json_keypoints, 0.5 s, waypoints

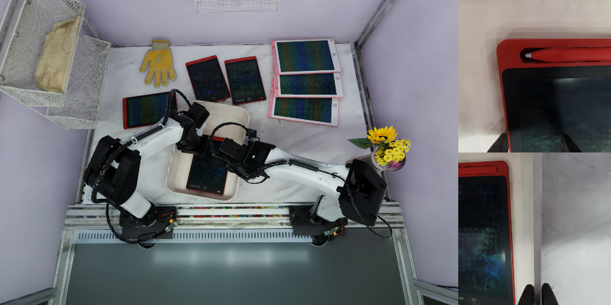R 170 -30 82, 22 11 -97, -18 -97 -16, 5. L 242 129 26, -4 -12 -99, -18 -98 12, 41. Camera -45 4 911, 30 1 -95, -1 -100 -1
{"right": {"points": [142.9, -44.2, 198.3, 171.9, -18.4, 84.1, 167.5, -42.5, 80.2]}, "left": {"points": [246.3, 143.0, 144.7, 236.5, 99.3, 29.2, 247.4, 159.0, 21.9]}}

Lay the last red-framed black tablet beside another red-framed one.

{"right": {"points": [148.5, -45.8, 184.0, 177.3, -26.7, 68.6, 172.5, -46.5, 65.9]}, "left": {"points": [244.1, 150.0, 142.3, 234.4, 107.6, 26.4, 245.5, 167.5, 19.7]}}
